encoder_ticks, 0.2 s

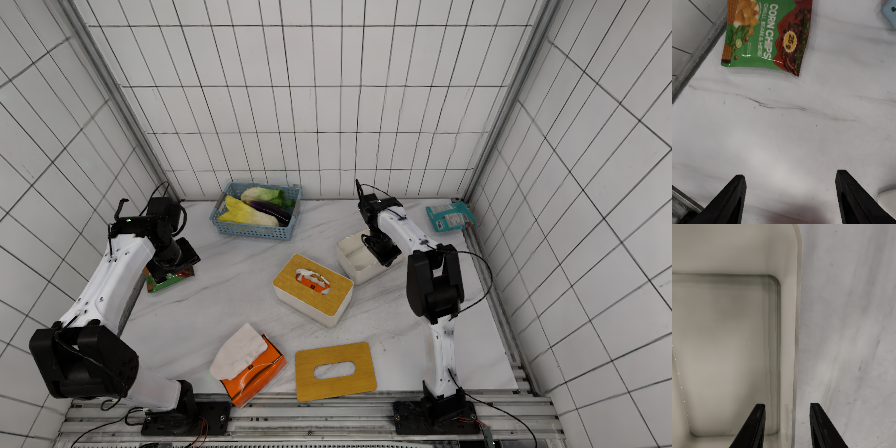R joints 16 124 107 -72 12 75, 412 -213 80, 7 -19 -98, -85 -52 4, 33. L joints 3 87 83 -71 -12 -36, 314 356 191, 25 22 -94, 64 -77 -1, 60. Camera -131 -63 885, 65 0 -76, 0 -100 0
2235,3458,3266,1224,2183,2905,33,2082,3035,2989,1235,1916,1643,60

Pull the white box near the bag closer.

2233,3450,3271,1223,2175,2903,34,2082,3035,2989,1235,1916,1643,60
